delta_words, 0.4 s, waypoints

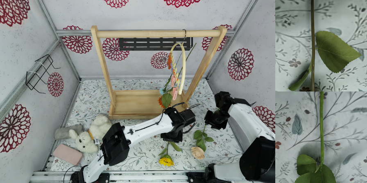R 420 688 319, 4 100 7, 83 0 -56, 30. L 179 687 235, 14 99 -2, 96 -15 -23, 29. Camera 798, 0 77 64, 100 0 0

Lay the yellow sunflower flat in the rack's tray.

R right 0 open 1 L left 10 down 8 near 5 tipnear 1 cw 1 tipleft 3 open 1
